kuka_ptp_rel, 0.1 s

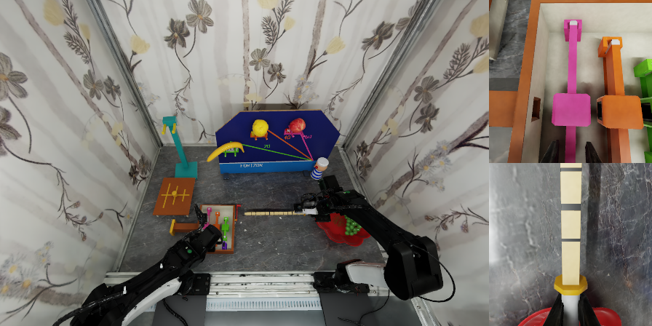R joints 12 75 49 -47 -9 -79, 256 -221 95, 23 21 -95, 97 1 23, 14. L joints -41 43 12 -30 -24 -36, 179 238 31, 60 1 -80, -1 -100 -2, 25. Camera -119 86 912, 63 -2 -78, -1 -100 1

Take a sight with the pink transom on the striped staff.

R: GRIP(0.0)
L: PTP_REL {A1 0.24, A2 0.02, A3 -0.24, A4 0.27, A5 0.17, A6 0.20}
L: GRIP(25.6)
